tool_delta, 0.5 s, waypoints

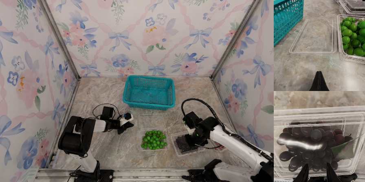R 308 811 271, 3 100 1, 98 -3 17, 29. L -35 849 405, 86 48 17, 20 -1 -98, 0. Camera 888, 0 78 63, 100 0 0

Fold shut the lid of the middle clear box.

R508483471505501492501 L500500500
